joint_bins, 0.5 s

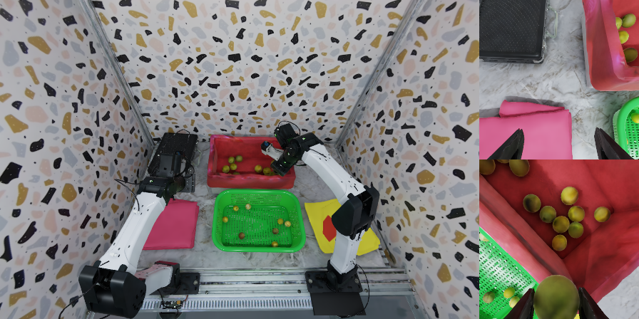R joints 26 109 111 -70 2 -21, 394 -118 217, 32 11 -94, 73 -67 16, 40. L joints -8 70 65 -48 -4 -5, 320 273 225, 61 -1 -79, -2 -100 -1, 69. Camera -121 69 891, 64 -2 -77, -1 -100 2

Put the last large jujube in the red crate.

126 136 138 131 127 133 96 140 117 121 126 134 134 189
